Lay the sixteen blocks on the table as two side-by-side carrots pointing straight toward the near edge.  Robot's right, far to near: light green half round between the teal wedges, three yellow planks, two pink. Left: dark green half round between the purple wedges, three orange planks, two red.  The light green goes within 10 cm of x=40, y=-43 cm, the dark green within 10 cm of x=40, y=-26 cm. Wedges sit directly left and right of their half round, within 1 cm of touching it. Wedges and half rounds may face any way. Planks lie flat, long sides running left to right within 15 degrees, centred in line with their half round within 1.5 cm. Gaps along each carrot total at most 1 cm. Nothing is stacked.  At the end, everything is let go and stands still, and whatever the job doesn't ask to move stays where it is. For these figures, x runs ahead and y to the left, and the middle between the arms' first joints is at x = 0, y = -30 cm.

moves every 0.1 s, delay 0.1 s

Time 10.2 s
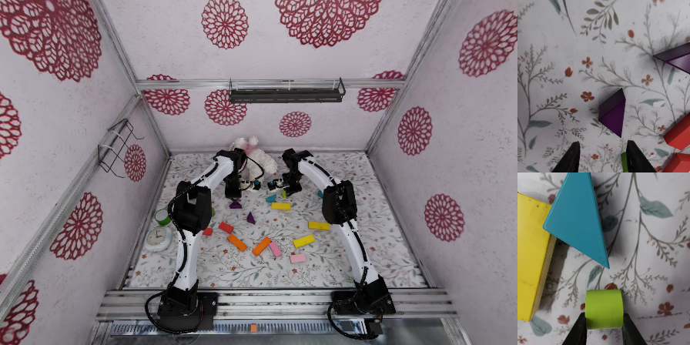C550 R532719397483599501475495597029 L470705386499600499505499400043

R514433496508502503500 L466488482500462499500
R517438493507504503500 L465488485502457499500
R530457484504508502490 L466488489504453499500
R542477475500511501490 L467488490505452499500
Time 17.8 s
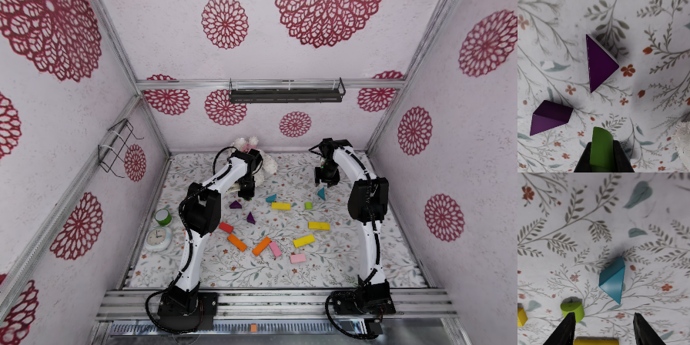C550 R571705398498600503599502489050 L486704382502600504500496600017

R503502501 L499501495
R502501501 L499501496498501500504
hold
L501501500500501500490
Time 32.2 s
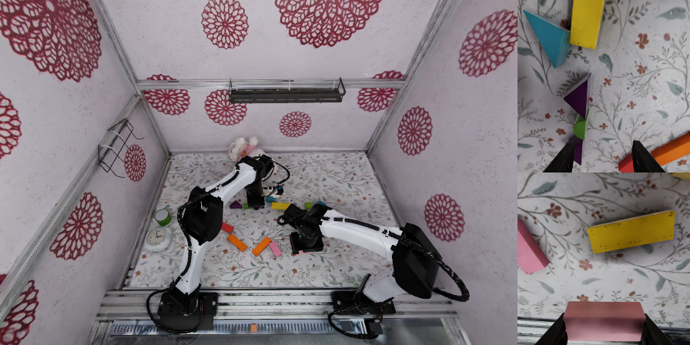C550 R540705324500600500600500508059 L494701370500600500517500401052

R535496514501504501500 L514500424501457498500
R534497515501503501500 L513502424501454498500
R528498512502501501500 L512505437501458498500
R522498511502500501500 L510508449501463498500
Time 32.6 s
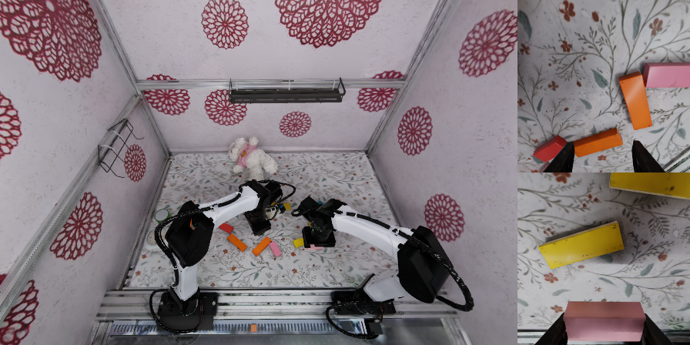C550 R552706328501600499600499500059 L496702342498600497549498413052

R511496508502498502500 L509506473501473497500
R504494506503498502500 L506503489501482497500
R499494504503497502500 L506500500502489497500
R498494503503498502500 L504499501502493498500
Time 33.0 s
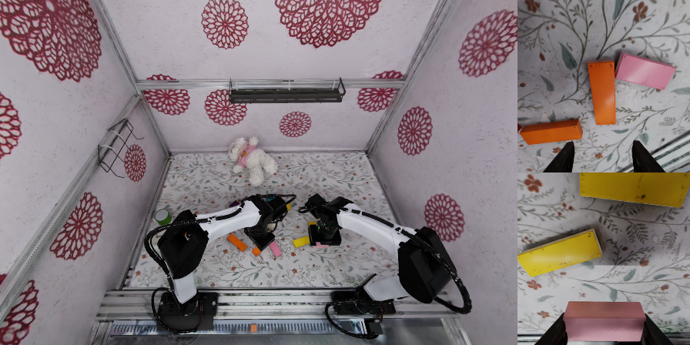C550 R556707330501600498600499499059 L497704332499600497567499426052

R498494503503498502500 L503499500501496499500
R498494503503499502500 L502499499501497499500
R499494502503499502500
R499496502
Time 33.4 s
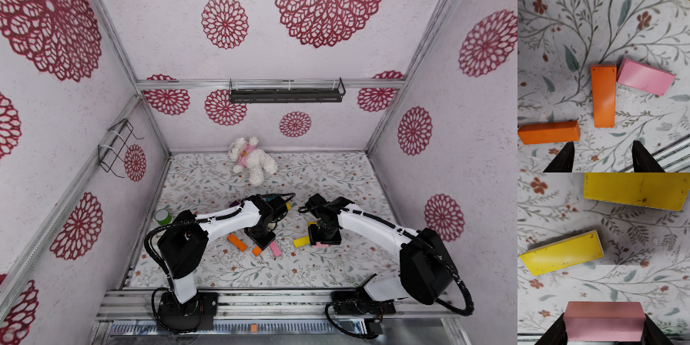C550 R556706330500600500600500500059 L498704332500600498571498430052

R499498501
hold
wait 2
R500514500 L500514500
R500527501 L501527500
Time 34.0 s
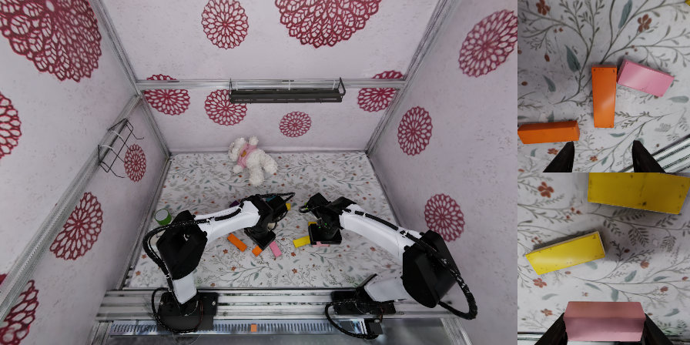C550 R556705331499600501600501501059 L498704332501600499572498430052

R500538500499501499500 L502538500
R499542502 L504542502
R497534505 L505538503
R496526506 L505531503
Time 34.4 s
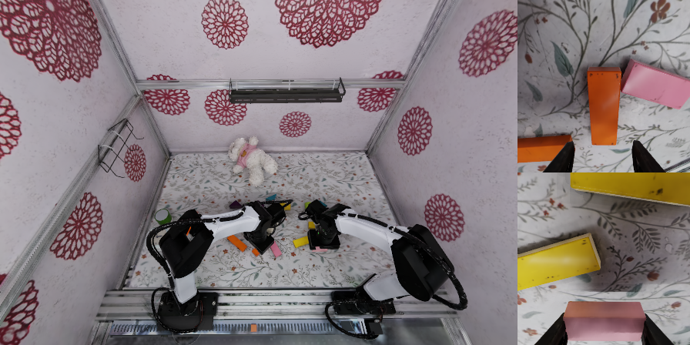C550 R557716329501600499600499501059 L497713331500600498572498430052

R495515506 L506519504
R496509505 L505512503
R498505502 L503509501
R499504500 L501508500
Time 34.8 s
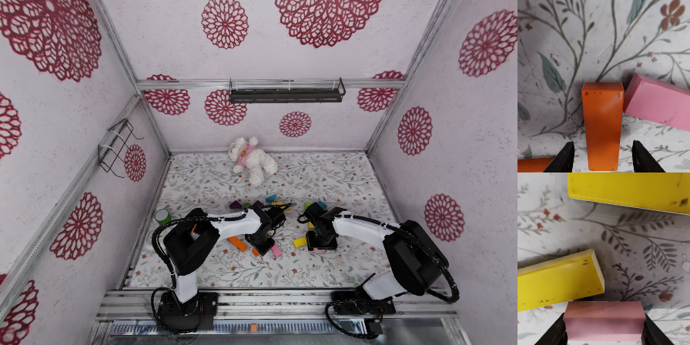C550 R556720331499600502600501501059 L498718332503600500571498430052

R500504498 L499508499
R501504498 L499508498498501502500
R501504498 L499507499
R501503499 L500504499
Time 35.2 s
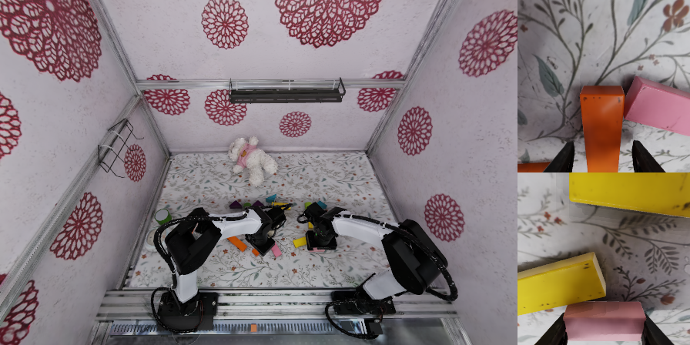C550 R556720331499600501600501500059 L498719332502600499571498430052

R501501499500501499514 L500501500499501500469
R501501499500500499514 L500499500500501500469
R501500499500500500509 L500499500500500500483
L500500500500500500494
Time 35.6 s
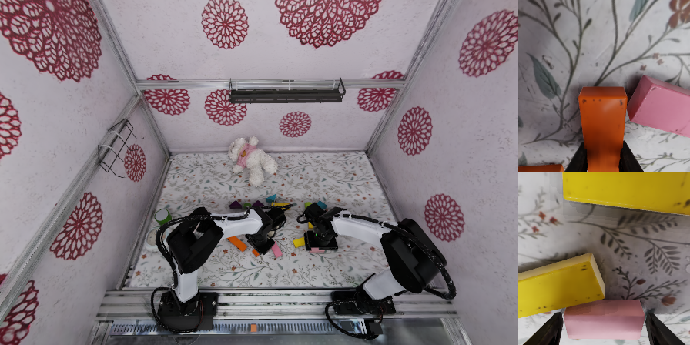C550 R556721331500600501600501499072 L498720332501600498571498430028

L500500500500500500494
L500500500500500500494
R500484501 L500485501500500500504
R500469501 L500470501
